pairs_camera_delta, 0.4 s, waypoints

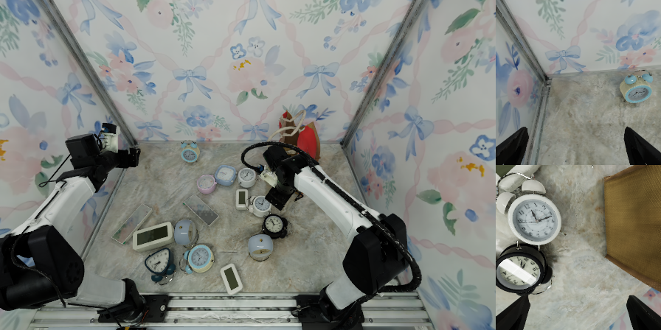R 130 101 731, 10 37 92, 62 -75 24, 92. L -458 -56 749, -5 -39 92, 99 9 9, 91. Camera 796, 0 -63 -78

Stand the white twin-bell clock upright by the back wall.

R: position x=-48 y=+15 z=+39 rotation rx=-16.9 ry=-3.4 rz=-19.5 | L: position x=-19 y=+105 z=-100 rotation rx=-7.6 ry=+4.2 rz=+0.2 grip=+1
